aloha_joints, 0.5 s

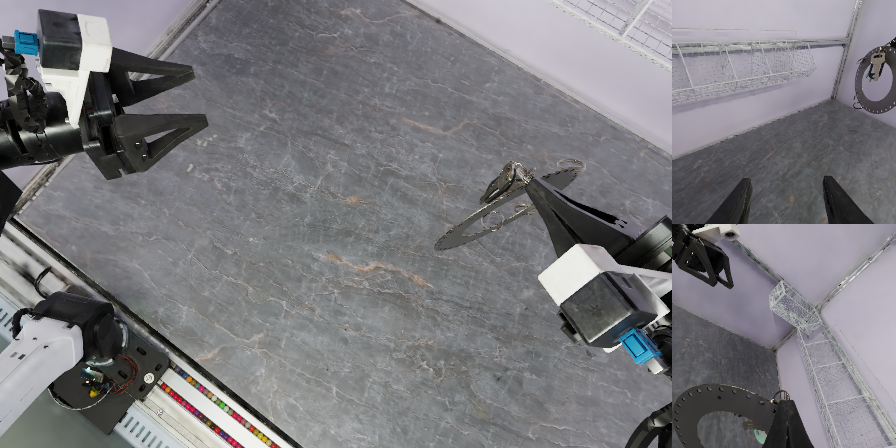R joints 18 88 92 -16 -56 -51, 354 -46 424, 27 96 -10, 74 -14 65, 2. L joints 23 48 50 -13 58 6, 282 264 347, 80 -59 -12, -59 -80 5, 50. Camera 169 7 769, 22 16 -96, 58 -81 0
[0.393, 0.831, 0.874, -0.233, 1.017, 0.111, 0.55, 0.314, 1.532, 1.606, -0.274, -0.980, -0.882, 0.02]

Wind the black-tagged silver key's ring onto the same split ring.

[0.475, 0.837, 0.936, -0.489, 1.040, 0.320, 0.56, 0.146, 1.525, 1.643, -0.704, -0.975, -0.855, 0.00]
